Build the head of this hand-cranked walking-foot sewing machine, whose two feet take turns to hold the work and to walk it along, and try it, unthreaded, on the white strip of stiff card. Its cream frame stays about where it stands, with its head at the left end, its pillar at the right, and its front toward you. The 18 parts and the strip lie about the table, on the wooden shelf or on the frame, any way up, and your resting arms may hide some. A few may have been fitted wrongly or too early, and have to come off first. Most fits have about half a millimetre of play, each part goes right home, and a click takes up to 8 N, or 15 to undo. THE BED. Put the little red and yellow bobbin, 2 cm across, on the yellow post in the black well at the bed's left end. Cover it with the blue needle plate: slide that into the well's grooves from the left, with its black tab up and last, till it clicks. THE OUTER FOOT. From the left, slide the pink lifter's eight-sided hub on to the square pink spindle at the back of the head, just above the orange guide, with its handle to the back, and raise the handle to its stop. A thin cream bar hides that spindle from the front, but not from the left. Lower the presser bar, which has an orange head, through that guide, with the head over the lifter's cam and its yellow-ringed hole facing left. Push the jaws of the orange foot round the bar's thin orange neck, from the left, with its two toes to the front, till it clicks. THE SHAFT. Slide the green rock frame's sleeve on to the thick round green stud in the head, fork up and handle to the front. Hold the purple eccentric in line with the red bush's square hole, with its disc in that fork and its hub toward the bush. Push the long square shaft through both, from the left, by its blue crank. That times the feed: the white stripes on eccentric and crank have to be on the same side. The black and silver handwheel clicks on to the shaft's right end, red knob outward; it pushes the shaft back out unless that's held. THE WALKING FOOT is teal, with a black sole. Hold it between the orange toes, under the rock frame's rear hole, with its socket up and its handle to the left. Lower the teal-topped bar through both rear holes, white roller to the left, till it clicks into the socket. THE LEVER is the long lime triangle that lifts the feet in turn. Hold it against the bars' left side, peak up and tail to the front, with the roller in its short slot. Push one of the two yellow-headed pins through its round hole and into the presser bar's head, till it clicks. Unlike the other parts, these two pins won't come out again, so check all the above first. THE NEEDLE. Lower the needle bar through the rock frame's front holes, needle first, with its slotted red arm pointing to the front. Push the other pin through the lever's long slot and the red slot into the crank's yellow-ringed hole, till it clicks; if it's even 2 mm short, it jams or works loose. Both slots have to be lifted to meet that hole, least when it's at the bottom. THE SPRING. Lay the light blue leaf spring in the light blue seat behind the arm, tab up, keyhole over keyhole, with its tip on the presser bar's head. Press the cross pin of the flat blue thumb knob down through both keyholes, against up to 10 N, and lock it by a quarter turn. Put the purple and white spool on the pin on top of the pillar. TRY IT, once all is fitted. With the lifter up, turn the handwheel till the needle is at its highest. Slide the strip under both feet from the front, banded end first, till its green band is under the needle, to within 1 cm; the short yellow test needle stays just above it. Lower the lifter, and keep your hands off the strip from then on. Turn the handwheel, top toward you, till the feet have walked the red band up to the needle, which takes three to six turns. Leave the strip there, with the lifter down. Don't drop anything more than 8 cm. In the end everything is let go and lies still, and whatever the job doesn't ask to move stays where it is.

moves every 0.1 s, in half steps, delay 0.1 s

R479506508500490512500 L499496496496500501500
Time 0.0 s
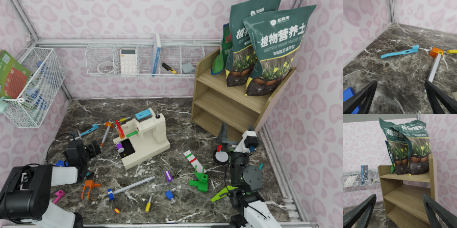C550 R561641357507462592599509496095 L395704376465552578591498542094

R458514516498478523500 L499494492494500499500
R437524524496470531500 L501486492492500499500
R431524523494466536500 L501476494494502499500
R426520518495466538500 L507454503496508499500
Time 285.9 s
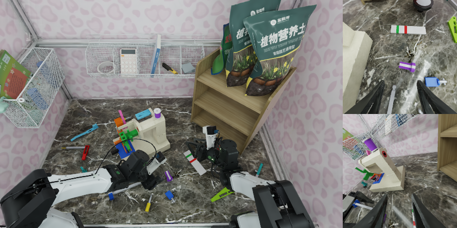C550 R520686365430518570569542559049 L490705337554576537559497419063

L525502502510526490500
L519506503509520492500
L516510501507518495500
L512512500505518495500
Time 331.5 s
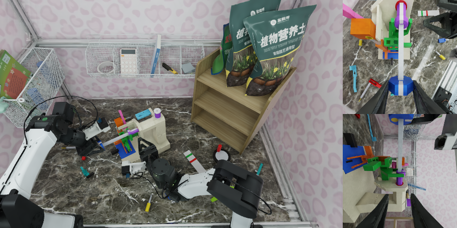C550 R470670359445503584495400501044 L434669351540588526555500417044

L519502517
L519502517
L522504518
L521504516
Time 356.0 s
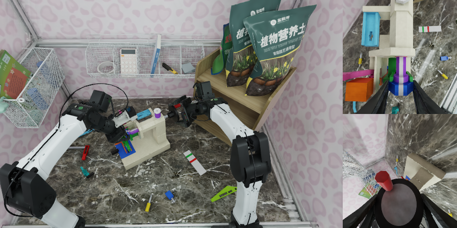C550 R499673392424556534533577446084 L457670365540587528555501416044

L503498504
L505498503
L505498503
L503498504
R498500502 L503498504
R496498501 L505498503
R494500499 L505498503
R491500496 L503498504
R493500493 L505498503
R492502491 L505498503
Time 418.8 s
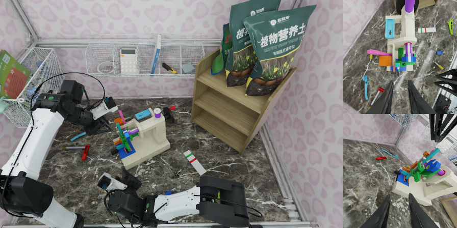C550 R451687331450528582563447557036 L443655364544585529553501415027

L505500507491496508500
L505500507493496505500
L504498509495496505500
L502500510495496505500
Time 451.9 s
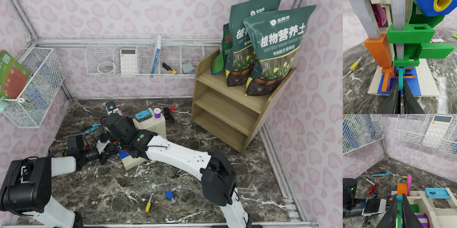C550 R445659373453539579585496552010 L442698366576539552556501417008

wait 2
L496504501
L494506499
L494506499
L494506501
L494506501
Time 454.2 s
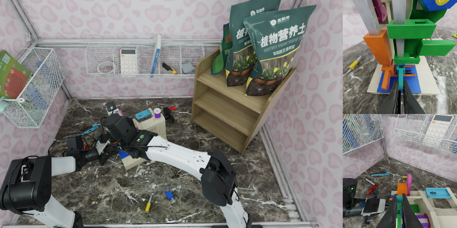C550 R445660373453539579585496552010 L441699366577539551555501417008

R500526500500500500491
R500532500498498498491
R500532500
R500538500495498497491
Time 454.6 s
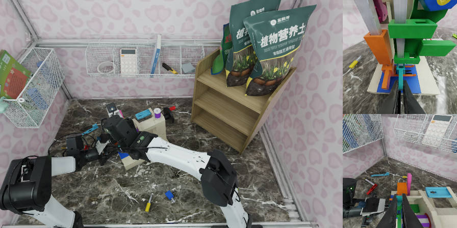C550 R445660373453538580585496552010 L441699366577539551556500417008

R500542500495498495491
R500548500495498493491
R500554500493498493491
R500554500493498493491
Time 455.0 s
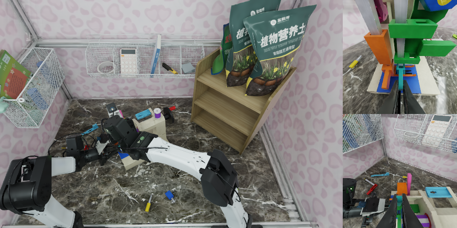C550 R446660373453538580586496552010 L441699366576539552556500417008

R500554500493498493491
R500552500493498493491
R500544500495498493491
R500538500495498493491
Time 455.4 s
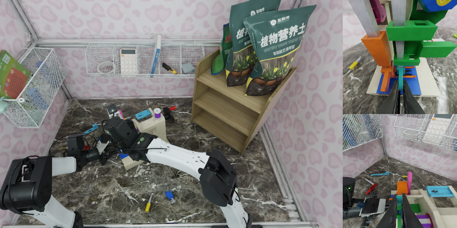C550 R445662373454538580586496552010 L442699366576539552556501417008

R502534498495496493491
R502530498495498495491
R502526498495498495491
R502524498495498495491
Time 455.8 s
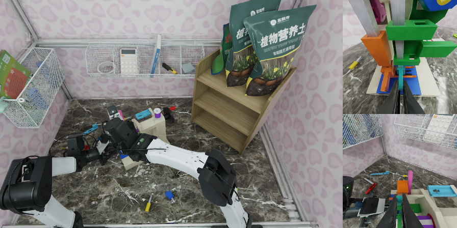C550 R445664373454539580586496552010 L442699366576539552556501417008

R502522498495498495491
R502522498495498495491
R504520497495498495491
R504520497497498494491
R504518497497498494491
R504518497497500494491
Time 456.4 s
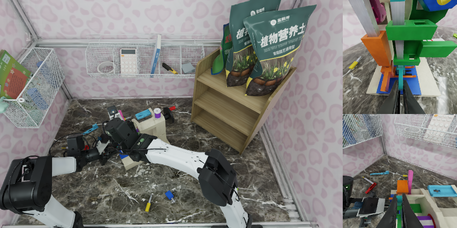C550 R445665373453539580585496552010 L442699366576539552556501417008

R504516497497500494491
R504516497497500494491
R504514497497500494491
R502508500497500496491
R502502500498500498491 L500500500
R500496500500500500491
R500496500500502500527 L500500502502500500514
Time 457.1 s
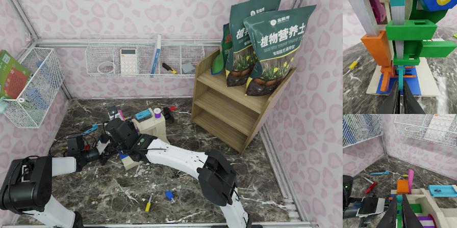C550 R445665373453539579585496552010 L442699366576539552556501417008

R500496500500502500527 L500500502502500500513
R500492500500502502521 L500500502500500500511
R496476501503502506500
R498476500503502506500
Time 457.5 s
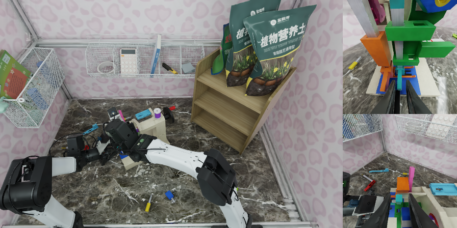C550 R446668373454542578585495553036 L442699366577539551555501417020

R498476500503502506500
R498476500503502506500
R498476500503502506500
R498476500503502506500
R498478500503500506500
R498478500503500506500
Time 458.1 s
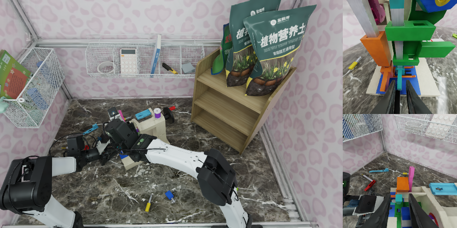C550 R446668373454542578585495553036 L442699366577539551555501417020

R496478501505500505500
R496478501505500505500
R498480502505500505500
R499480504503500506500
R498482502503500506500
R496482501503500506500
R498484500
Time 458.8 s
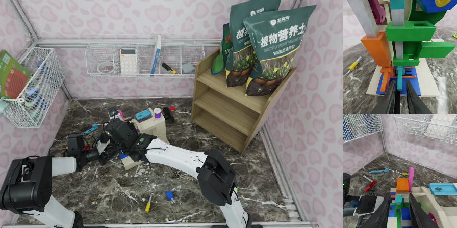C550 R446667373454542578585495552037 L442698366577539551555501417020

R498488502
R500488502
R500490500
R500494500
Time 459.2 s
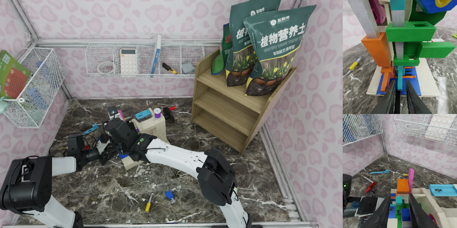C550 R445666373453540579585496552037 L442698366577538551555501417020

R500496498
R502496500
R502496500
R502496500
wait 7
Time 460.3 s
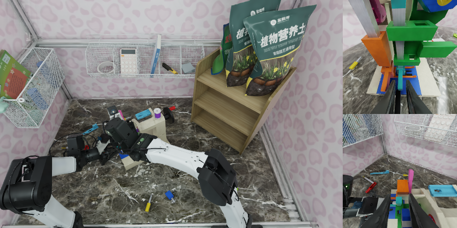C550 R445665373453540579585496552037 L442699366576539552556501417020

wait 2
R513494483502502498500 L486502480494500499500
R528486466501506496500 L474506460486502499500
R545488445504510491500 L466494449476500504500
R551502425503514483500 L468476445473500509500
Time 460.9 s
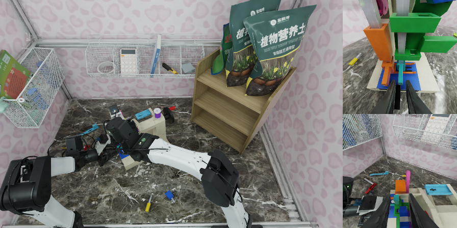C550 R448661372455538581586496550037 L439700364575542551557498418020

R543524435503512481500 L481470453479502508500
R532556439503512471500 L488466459476502515500
R528582440505514462500 L492468459469500520500
R522588443505512460500 L493464465469498520500
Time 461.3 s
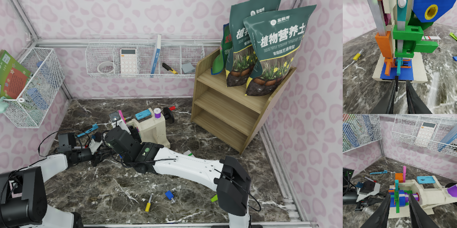C550 R453657362459535584588492547037 L436694361573548549557495418020

R513590437507506462500 L498452468474498523500
R508590442508502464500 L504452467470500524500
R504592442510500464500 L504450469470500526500
R498592443510498466500 L503444473473500527508
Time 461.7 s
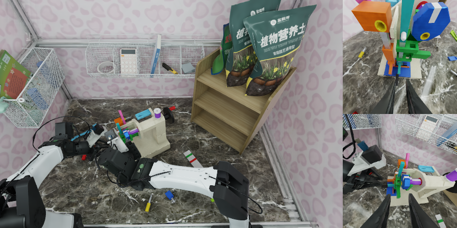C550 R454667351466538586587476544037 L435684362565562544559495420020

R495598442512498465500 L502446469475498529508
R496606446512498463500 L502448469474498527505
R498616445512500463500 L503450471474498527500
R502616443514500463500 L503450473473498527500
